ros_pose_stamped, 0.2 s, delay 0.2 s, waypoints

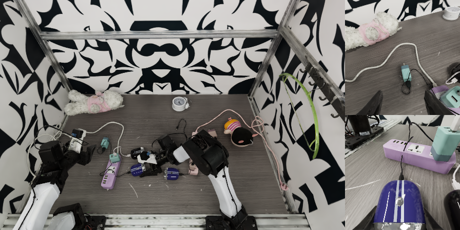R 238 82 12, -30 87 -38, 94 33 0, 57. L 293 307 149, 85 -21 -49, -29 -95 -11, 55. Camera -132 -67 891, 63 0 -78, 0 -100 0
right_pose: {position: {x: 0.2379, y: 0.0820, z: 0.0116}, orientation: {x: -0.480, y: -0.677, z: -0.324, w: 0.455}}
right_gripper: {position: 0.0569}
left_pose: {position: {x: 0.2930, y: 0.3073, z: 0.1491}, orientation: {x: 0.849, y: -0.155, z: 0.504, w: 0.030}}
left_gripper: {position: 0.0554}

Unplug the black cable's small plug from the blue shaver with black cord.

right_pose: {position: {x: 0.2405, y: 0.0846, z: 0.0155}, orientation: {x: -0.478, y: -0.677, z: -0.327, w: 0.453}}
right_gripper: {position: 0.0157}
left_pose: {position: {x: 0.2840, y: 0.2816, z: 0.1863}, orientation: {x: 0.837, y: -0.223, z: 0.497, w: 0.056}}
left_gripper: {position: 0.0303}
